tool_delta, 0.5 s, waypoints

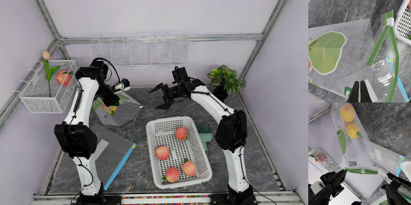R -5 647 562, -87 50 4, 38 72 -58, 85. L -193 636 526, 28 94 19, 56 0 -83, 1. Camera 875, 0 77 64, 100 1 0

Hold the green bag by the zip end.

R496501501500498500501 L500500500500500500499
